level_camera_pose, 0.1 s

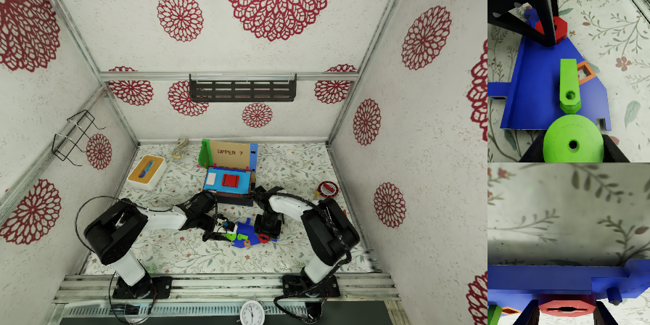R 82 849 309, -11 97 -22, 96 5 -27, 42. L -62 844 316, 73 67 -13, -27 11 -95, 43. Camera 879, 0 77 64, 100 0 0
R521712327489597478596505473042 L484711329573567487473511405043

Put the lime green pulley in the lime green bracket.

R523715327493597477597501475000 L485711329573567487473511405000
